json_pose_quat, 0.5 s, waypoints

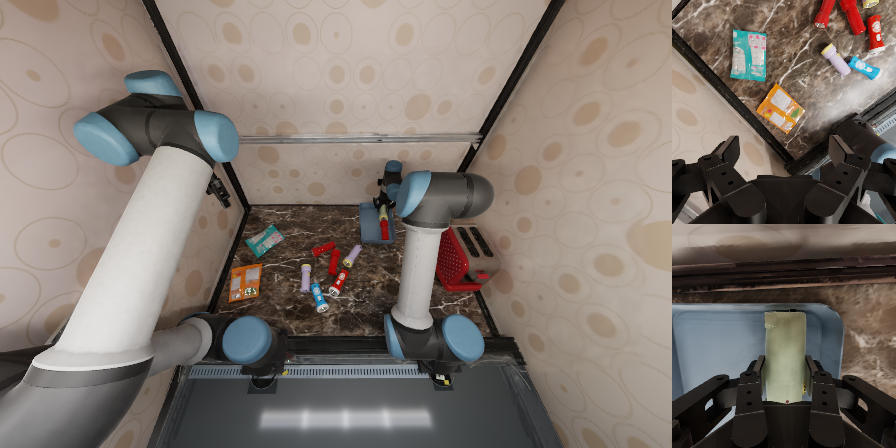R 673 -216 46, 0 0 -100, -6 -100 0, 34. L 319 396 468, 0 0 -100, -65 -76 0, 85. Camera -127 56 884, 64 -1 -77, -1 -100 0
{"right": {"position": [0.673, -0.216, 0.046], "rotation": [0.002, 1.000, -0.031, -0.001], "gripper": 0.034}, "left": {"position": [0.319, 0.396, 0.468], "rotation": [0.002, -0.939, 0.345, 0.002], "gripper": 0.085}}

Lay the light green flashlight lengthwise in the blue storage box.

{"right": {"position": [0.671, -0.216, 0.032], "gripper": 0.049}}
